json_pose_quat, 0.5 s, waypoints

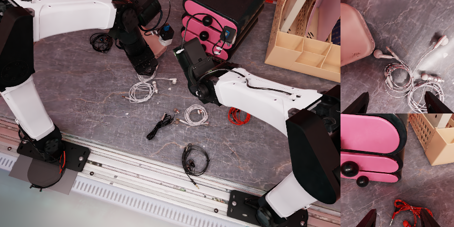R 351 -93 111, 80 -21 -56, -23 -97 3, 53. L 320 133 60, 12 -14 -98, -71 -71 1, 70. Camera -89 -65 704, 39 11 -92, 27 -96 0
{"right": {"position": [0.351, -0.093, 0.111], "rotation": [0.069, 0.879, -0.094, 0.463], "gripper": 0.053}, "left": {"position": [0.320, 0.133, 0.060], "rotation": [0.041, 0.920, -0.382, 0.081], "gripper": 0.070}}

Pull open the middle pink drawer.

{"right": {"position": [0.350, -0.093, 0.111], "gripper": 0.052}, "left": {"position": [0.318, 0.135, 0.021], "rotation": [0.038, 0.929, -0.357, 0.086]}}
